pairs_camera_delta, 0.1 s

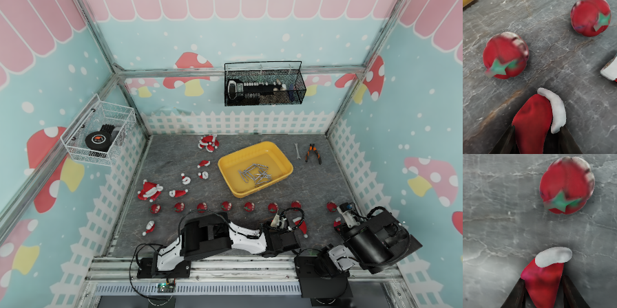R 484 327 849, -13 17 98, 96 -21 17, 34. L 194 325 853, 29 -5 96, 91 31 -26, 38. Camera 884, 0 -63 -78

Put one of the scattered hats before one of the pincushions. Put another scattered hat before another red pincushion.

R: position x=+1 y=-1 z=-1 rotation rx=+0.0 ry=+0.1 rz=-0.1 grip=+8 | L: position x=+0 y=-1 z=-2 grip=+8
